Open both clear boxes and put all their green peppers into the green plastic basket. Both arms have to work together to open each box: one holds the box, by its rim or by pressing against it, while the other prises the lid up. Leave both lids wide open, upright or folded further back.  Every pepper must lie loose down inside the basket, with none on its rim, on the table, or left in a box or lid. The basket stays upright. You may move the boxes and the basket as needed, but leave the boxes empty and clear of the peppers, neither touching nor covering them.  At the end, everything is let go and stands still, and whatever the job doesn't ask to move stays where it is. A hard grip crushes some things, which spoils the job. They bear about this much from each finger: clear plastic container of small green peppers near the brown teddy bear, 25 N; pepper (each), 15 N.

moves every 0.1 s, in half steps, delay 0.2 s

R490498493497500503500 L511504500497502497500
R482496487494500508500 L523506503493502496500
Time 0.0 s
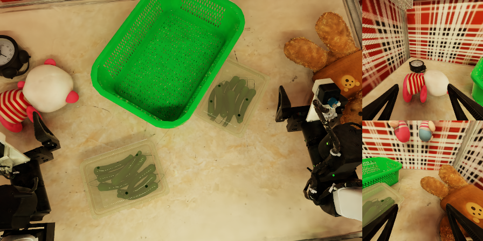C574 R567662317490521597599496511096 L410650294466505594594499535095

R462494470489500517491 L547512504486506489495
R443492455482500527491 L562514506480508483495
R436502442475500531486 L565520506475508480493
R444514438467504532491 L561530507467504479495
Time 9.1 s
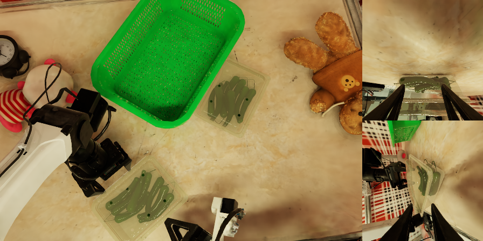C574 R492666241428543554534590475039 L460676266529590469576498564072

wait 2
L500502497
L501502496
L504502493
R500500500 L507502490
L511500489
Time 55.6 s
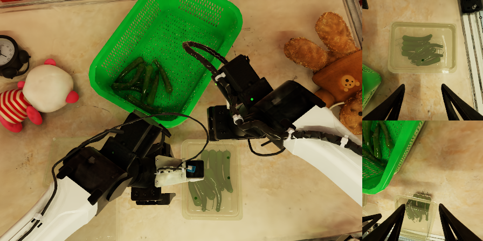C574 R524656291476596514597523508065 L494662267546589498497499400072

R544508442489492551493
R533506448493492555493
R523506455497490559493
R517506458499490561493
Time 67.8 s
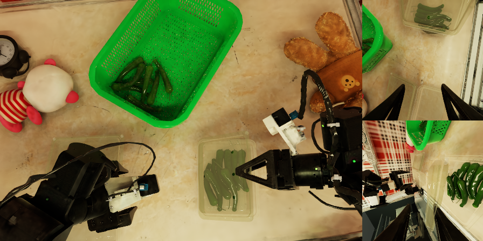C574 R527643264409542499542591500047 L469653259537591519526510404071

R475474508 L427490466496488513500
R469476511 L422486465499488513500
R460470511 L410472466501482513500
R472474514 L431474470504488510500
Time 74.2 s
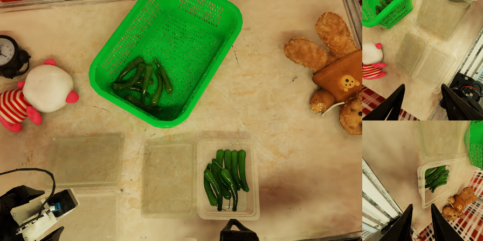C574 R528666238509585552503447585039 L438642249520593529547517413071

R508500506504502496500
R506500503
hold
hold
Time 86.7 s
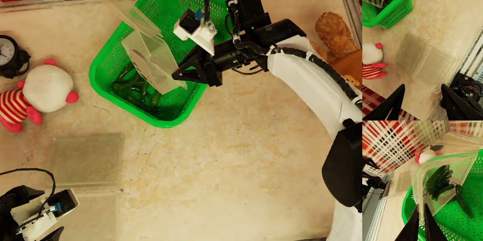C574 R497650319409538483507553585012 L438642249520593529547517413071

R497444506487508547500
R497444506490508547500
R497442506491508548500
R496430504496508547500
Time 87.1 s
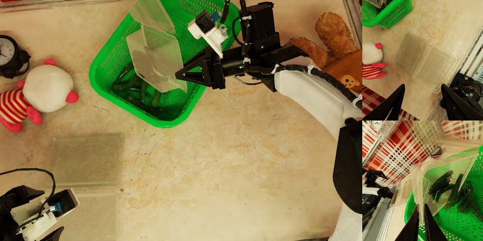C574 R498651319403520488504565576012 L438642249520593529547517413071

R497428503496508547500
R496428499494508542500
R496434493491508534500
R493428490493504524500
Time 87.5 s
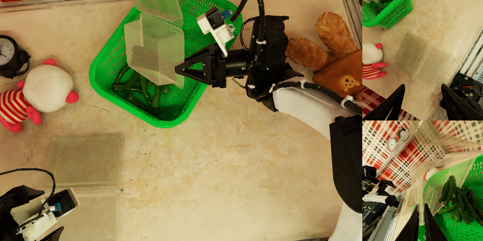C574 R497644320400502492496567574012 L438642249520593529547517413071

R492416494500504514500
R489426497501504507500
R487428499504504504500
R487440501506504503500
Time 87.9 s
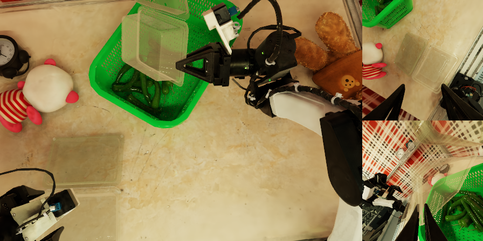C574 R498637319400494493491570571012 L438642249520593529547517413071

R487460504503504503500
R490476507
R489482506
R489480506503506503500
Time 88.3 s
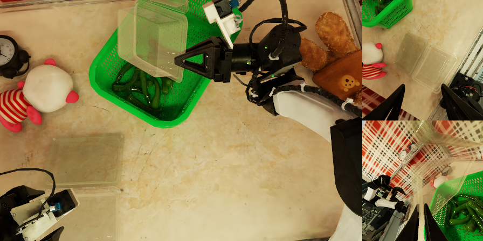C574 R497632318400494492490570571012 L438642249520593529547517413071

R490478504504506501500
R493480504506504503500
R496480504506504503500
R499486504506502503500
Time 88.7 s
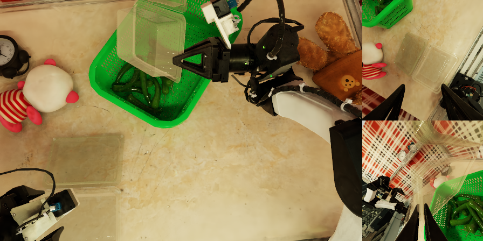C574 R496632319400494493491570571012 L438642249520593529547517413071

R500492500
R501496499
R500496497
R500496497
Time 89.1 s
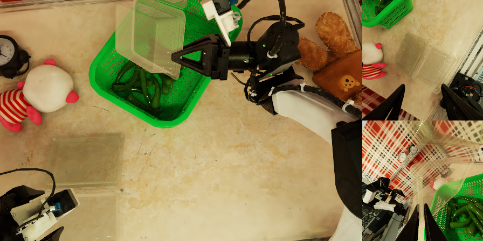C574 R496630319400493495492569572012 L438642249520593529547517413071

R500496497
hold
hold
hold
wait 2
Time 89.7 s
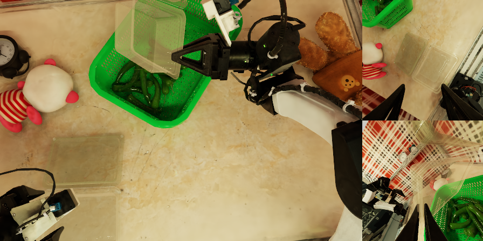C574 R496630319400493495491568573012 L438642249520593529547517413071

hold
R503502489503500497500
R507504479507498493500
R514508455514498486500
R520520435518498479500
R524532419523498469500
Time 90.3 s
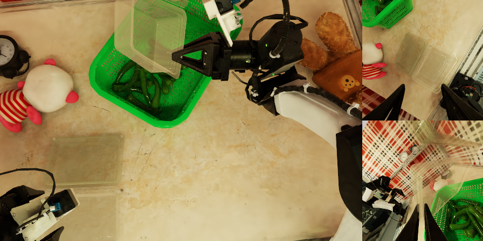C574 R497627317400494495492563577012 L438642249520593529547517413071

R526542412527498465500
R518552439516498470500
R523566443513500467500
R527576442513502462500
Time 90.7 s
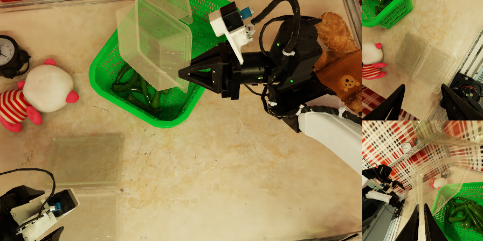C574 R500622304400505494497546589012 L438642249520593529547517413071

R534572429516502456500
R537556421523500455500
R538556425524500453500
R541564431521500451500
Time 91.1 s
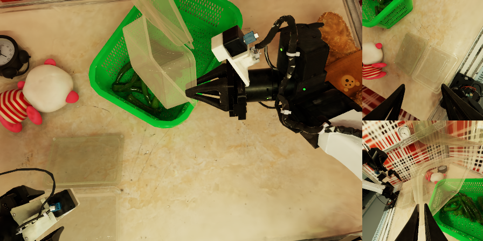C574 R504624296402521499506531595012 L438642249520593529547517413071

R544572436517502449500
R547572439517502449500
R548570443517504449500
R548568446517504446500
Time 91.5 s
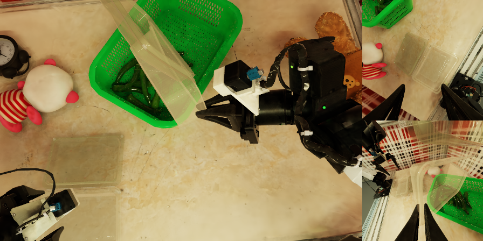C574 R509625287408539507511510599012 L438642249520593529547517413071

R550568451517504446500
R552570456517504446500
R555574459516504445500
R555578462514504443500
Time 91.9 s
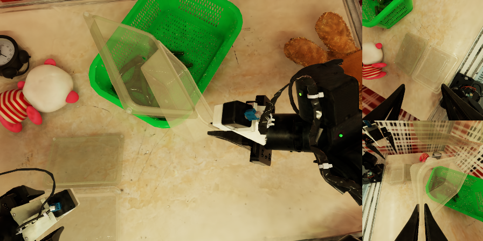C574 R515627280418555517513489599012 L438642249520593529547517413071

R557580463514504443500
R559582466514506443500
R562586466514506443500
R564586468514506443500
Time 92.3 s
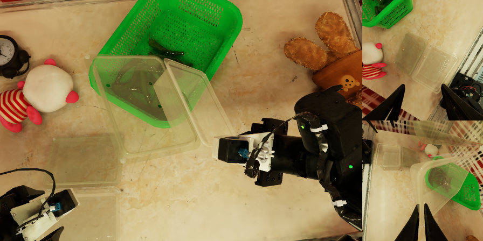C574 R521632274432568527509472595012 L438642249520593529547517413071

R567590468516506442500
R568592469516506442500
R571596469517506441500
R572598470517506441500
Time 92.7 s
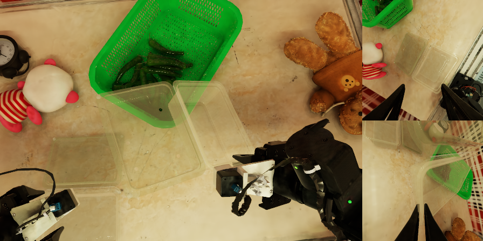C574 R527639268449578537501458591012 L438642249520593529547517413071

R574600469517506441500
R574602469517506443500
R562582477511508455500
R561580479511510458500
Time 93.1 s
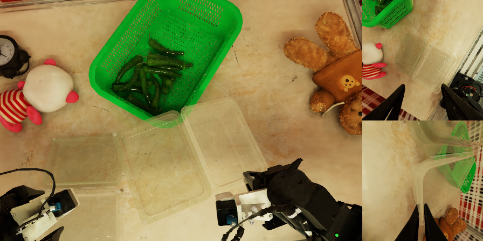C574 R535651262466583545486448584012 L438642249520593529547517413071

R558578479511510460500
R555580476509508463500
R554574483507510467500
R547564490506512475500
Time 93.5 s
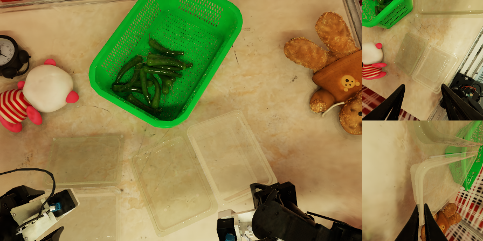C574 R540660257479584551475445580012 L438642249520593529547517413071

R541558490504512479500
R535552493504510482500
R528542497503510486500
R525538500501510487500
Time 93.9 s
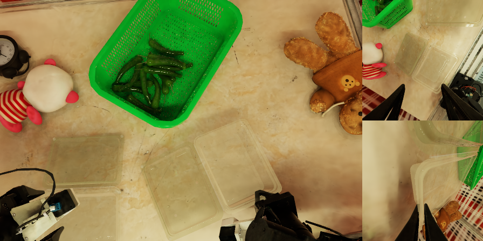C574 R543667255485583554471444578012 L438642249520593529547517413071

R523538500500508489500
R521540499500508489500
R523542497499508487500
R521538499497508489500
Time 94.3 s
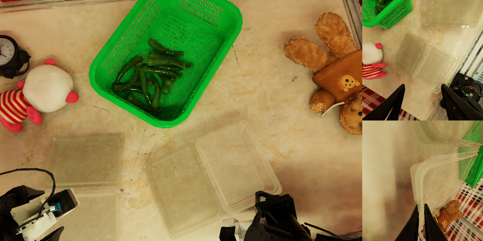C574 R544669255486582555472443577012 L438642249520593529547517413071

R521534499499508490500
R521532499499506490500
R524530499499506490500
R524526499497506489500
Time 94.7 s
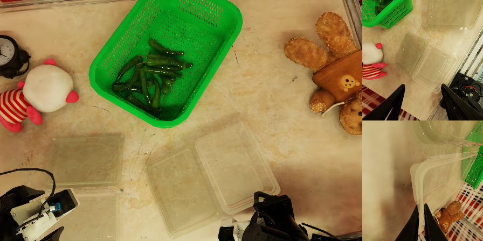C574 R544671255486582555472443577012 L438642249520593529547517413071

R524526499499506487500
R524526499499506487500
R524524499499506487500
R521520499497506489500
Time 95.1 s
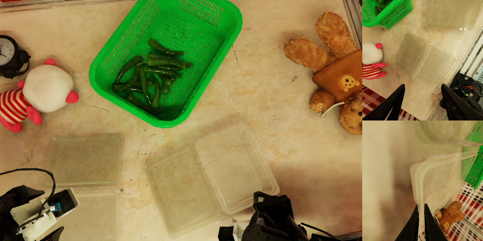C574 R544672255487582556472443577012 L438642249520593529547517413071

R516512499499504493500
R511506500
R510506499
R508506497
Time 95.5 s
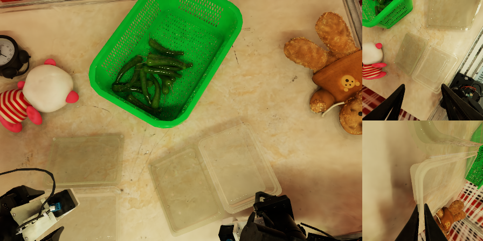C574 R545674255491583556472444578012 L438642249520593529547517413071

R507504496
R504504496
R504504496
R504504496
R503502497
R503504497
R503504497
R503504497
R501502496
R501502496
R503502497
R503502497
R503502497
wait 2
R501502499499502499524
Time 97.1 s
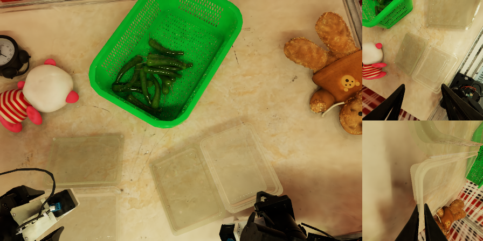C574 R546674255492582556472444578012 L438642249520593529547517413071

R501502499499500499524
R496496504501500501515
R487492507504500507500
R486490508504500507500
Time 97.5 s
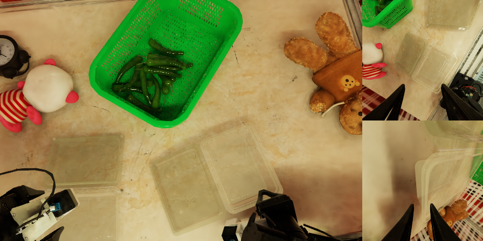C574 R548675254494584553470448580035 L438642249520593529547517413071

R484492507504500507500
R489486503504500507500
R492480497504500504500
R496462487
R500446477
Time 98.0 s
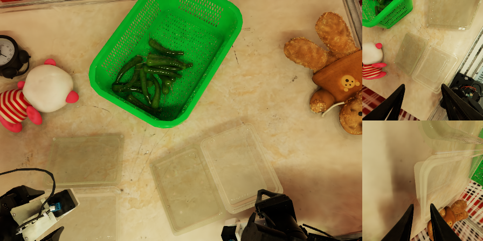C574 R547675254493584554470447579035 L438642249520593529547517413071

R503426477
R513418482503506500500
R518430490503508497500
R521444496504506496500
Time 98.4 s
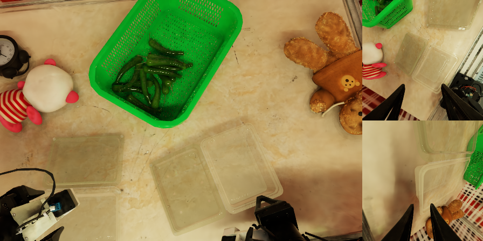C574 R545666250490584553470446579035 L438642249520593529547517413071

R523466500503504494500
R517478503503504494500
R513484504
R507486504
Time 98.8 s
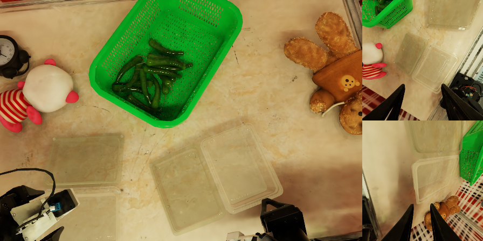C574 R546661249491584553471447579035 L438642249520593529547517413071

R504486504
R503486506
R501488504
R500492503
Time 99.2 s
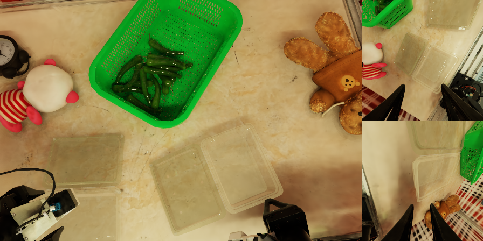C574 R547660249492584554471447579035 L438642249520593529547517413071

R500496503
hold
hold
hold
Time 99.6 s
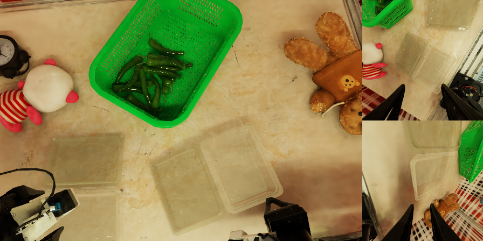C574 R547659250493583555472446579035 L438642249520593529547517413071

hold
hold
hold
hold
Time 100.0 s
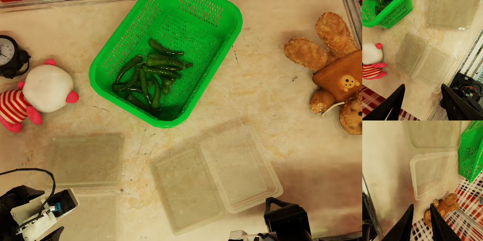C574 R547659250493583555472446579035 L438642249520593529547517413071

hold
hold
hold
hold
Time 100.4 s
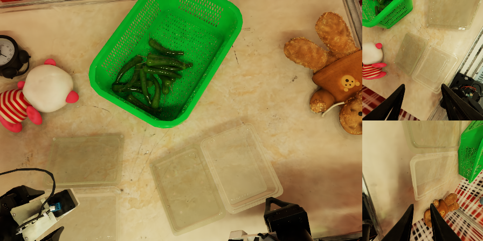C574 R547659250493583555472446579035 L438642249520593529547517413071

hold
hold
hold
hold
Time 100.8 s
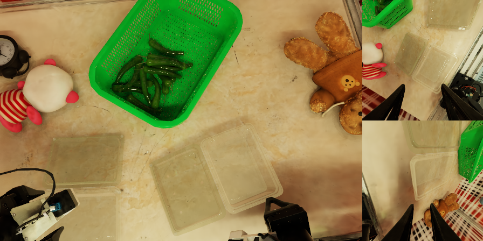C574 R547659250493583555472446579035 L438642249520593529547517413071

done
